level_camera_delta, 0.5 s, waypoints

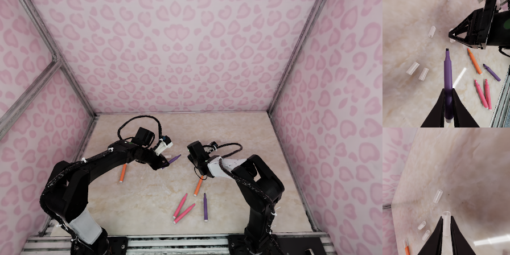R 19 835 503, -16 74 65, 66 57 -49, 14. L -124 783 436, 58 80 14, 62 -32 -72, 14. Camera 881, 0 77 64, 100 1 0

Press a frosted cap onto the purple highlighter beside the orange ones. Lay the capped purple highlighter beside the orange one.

R457447497521522540486 L504495500499503496486
